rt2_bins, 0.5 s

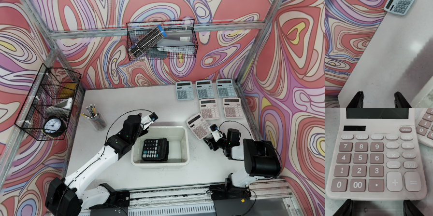R 304 -263 13, 68 42 -60, 53 -85 0, 55. L 336 116 233, 84 -24 -48, -53 -52 -67, 35. Camera -128 24 997, 56 -2 -83, -6 -100 -2

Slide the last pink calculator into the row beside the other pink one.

0 143 146 127 133 126 105 105 128 128 128 128 128 128 158
